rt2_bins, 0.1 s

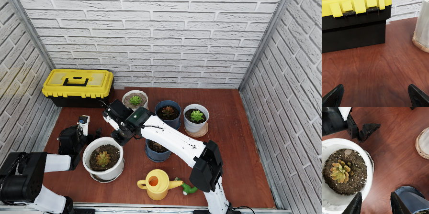R 280 101 200, 26 39 -88, 80 -60 -3, 44. L 390 294 78, 91 -8 -41, -14 -98 -11, 95. Camera -108 -61 896, 62 0 -79, 1 -100 1

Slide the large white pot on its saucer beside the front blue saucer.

0 128 128 128 128 128 128 134 128 128 128 128 128 128 1
